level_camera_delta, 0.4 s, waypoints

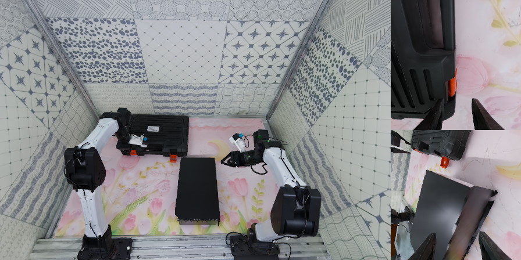R 158 721 399, -73 67 17, 68 65 34, 49. L -329 794 516, 0 100 5, -2 5 -100, 34. Camera 894, 2 78 63, 100 -2 0

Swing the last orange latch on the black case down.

R500499500500501500501 L500516491493500500499
